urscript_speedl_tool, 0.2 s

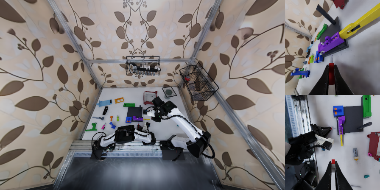R 71 688 310, -36 93 8, 13 -3 99, 8. L -56 863 307, -37 37 85, 67 74 -3, 12. Camera 896, -2 77 64, 100 2 0

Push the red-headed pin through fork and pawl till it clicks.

speedl(in_tool([0.154, 0.018, 0.194, 0.22, -0.60, -0.19]), a=5) # right
rq_move(255) # right
speedl(in_tool([0.002, 0.000, 0.002, 0.01, 0.01, 0.00]), a=5) # left
rq_move(255) # left
